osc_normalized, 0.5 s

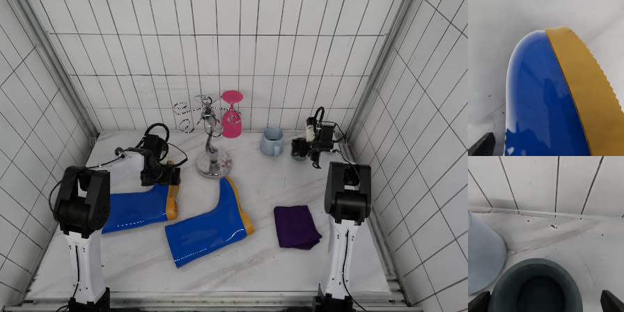R 624 -348 77, 80 10 -59, 11 -99 -1, 92. L 463 199 37, 30 -13 -94, -6 -99 12, 92. Camera -136 -57 886, 65 0 -76, 0 -100 0

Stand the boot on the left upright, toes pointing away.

[-0.009, 0.000, -0.001, 0.000, 0.004, 0.000, -1.00, 0.001, 0.012, 0.012, 0.001, -0.002, 0.000, -0.09]
